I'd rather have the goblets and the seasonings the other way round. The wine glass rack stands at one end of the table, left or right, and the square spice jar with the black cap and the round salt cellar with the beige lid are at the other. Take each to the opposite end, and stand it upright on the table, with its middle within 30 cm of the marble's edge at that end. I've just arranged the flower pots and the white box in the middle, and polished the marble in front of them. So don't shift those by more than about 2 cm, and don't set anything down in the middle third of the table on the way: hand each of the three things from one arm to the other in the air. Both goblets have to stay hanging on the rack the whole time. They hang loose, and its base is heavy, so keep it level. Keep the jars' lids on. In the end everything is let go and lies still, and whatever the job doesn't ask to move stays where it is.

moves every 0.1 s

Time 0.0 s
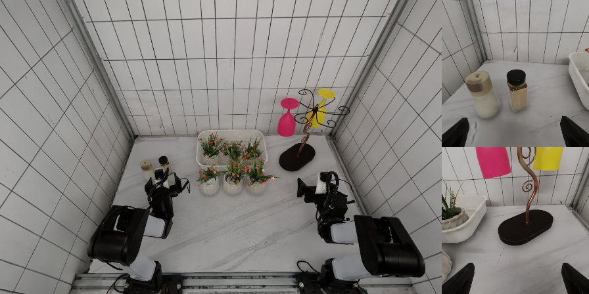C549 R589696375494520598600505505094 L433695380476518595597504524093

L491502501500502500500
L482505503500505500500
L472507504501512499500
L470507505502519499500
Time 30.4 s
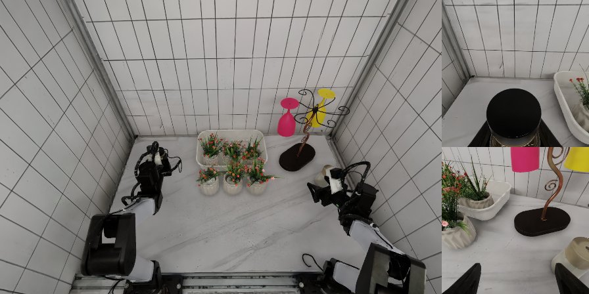C549 R591689367463533587592501538079 L432677396495520598600499505041

R463491485500481501500 L529472478504524501490
R468491487500483501500 L525478480503520501490
R467489486501482501500 L529476477504521501490
R465487486501481501500 L532478474505524501490
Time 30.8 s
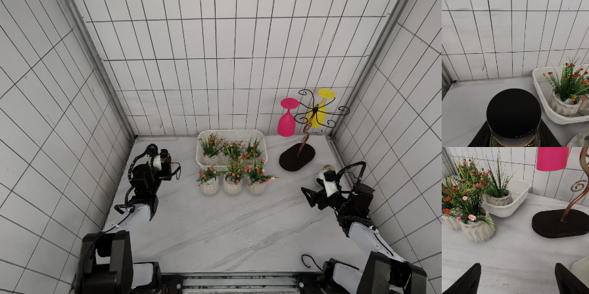C549 R583689363451534580586503551079 L439674388514520597599498486041

R470485489502483500500 L526482478504520501490
R468482488503482500500 L528482475505521501490
R466482486503481500500 L532482473505523501490
R470484488503483501500 L527485476505520501490
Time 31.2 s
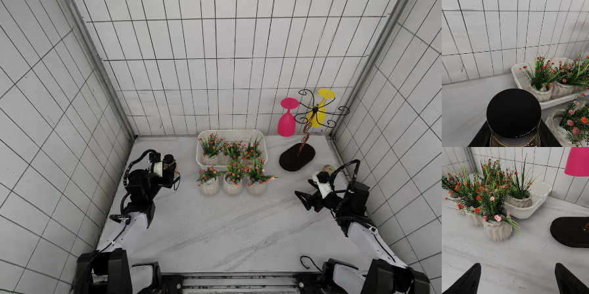C549 R575688360441534573578502562079 L445673381530521593595497470041

R469483486503482501500 L529484474506522501490
R467483485502481501500 L532486472506524501490
R471483487502484501500 L527487476505520501490
R469482486503483501500 L530486473505522501490
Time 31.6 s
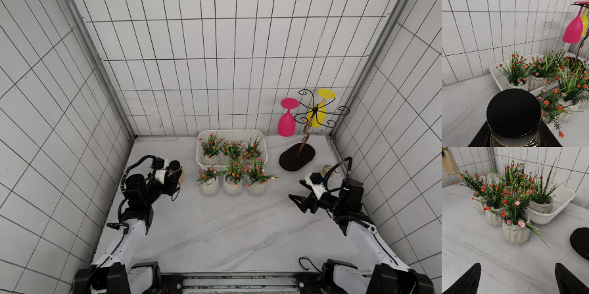C549 R566686356429534562567502575079 L454672372550520585587496450041

R467483484502482501500 L533486471506523500490
R472483487502484501500 L527488476505520500490
R470482486502483502500 L531489474505521500490
R469483484502482502500 L535488472505524501490
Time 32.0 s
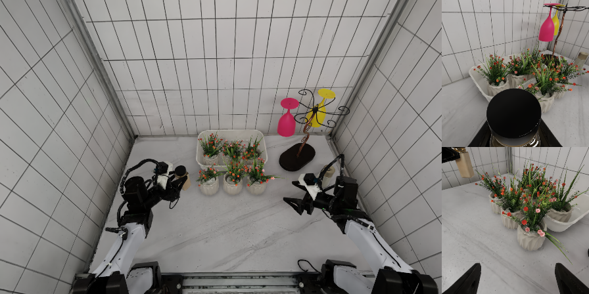C549 R558683353421534552555502583079 L461671365564519575577495436041

R472486486501484502500 L530488475505520501490
R470486485501483502500 L534488472506523501490
R468486485501482502500 L536489471505524500490
R472486486501484502500 L531490476505521500490
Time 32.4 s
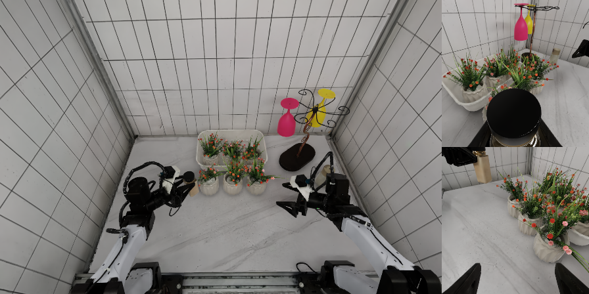C549 R550682349415533540543502590079 L468671359576518563565495424041

R471485486501483502500 L533490474505522500490
R470485485501482502500 L535489473505523500490
R473487487501484502500 L531489477505520500490
R471487486501484502500 L533488477505522499490
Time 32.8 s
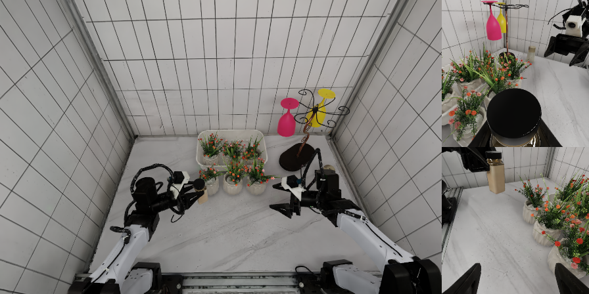C549 R541680346409533526528502596079 L479671350588518545546494412041

R469487484500483502500 L535487477506523499490
R473487486500484502500 L530486482506520499490
R471487487501484503500 L533483481507521499490
R469488486500482503500 L535481482507523498490
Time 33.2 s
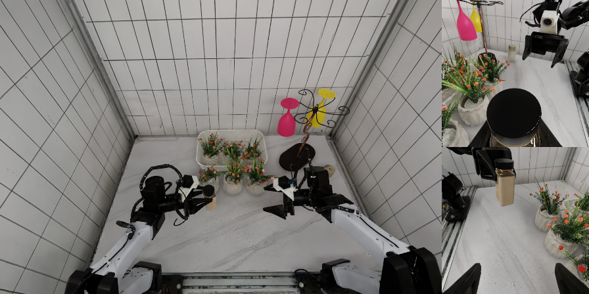C549 R533679342407534512514502599079 L488672344595518527529493405041

R472488486500484503500 L530482485507519498490
R468487487501488503500 L532484484506520498490
R465488486501492503500 L534484485507520497490
R463489488501494502500 L534483487507519497490
